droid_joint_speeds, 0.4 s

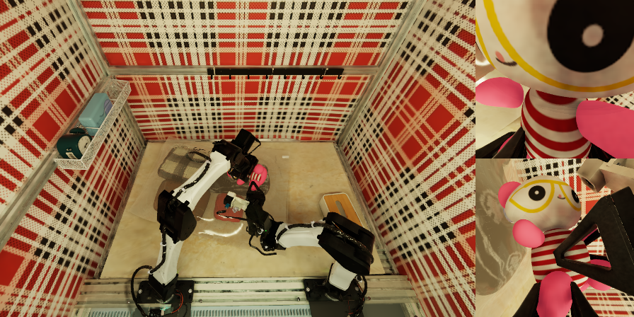R joints 59 100 45 48 58 -75, 337 -21 181, 100 0 -9, 9 -12 99, 27. L joints -36 121 123 -65 9 -94, 395 -14 201, 26 -40 -88, 76 -48 44, 53. Camera -107 53 912, 63 -2 -78, -1 -100 1

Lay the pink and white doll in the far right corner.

[0.00, 0.00, 0.00, 0.00, 0.00, 0.00, 0.80, 0.00, 0.00, 0.00, 0.00, 0.00, 0.00, 0.50]
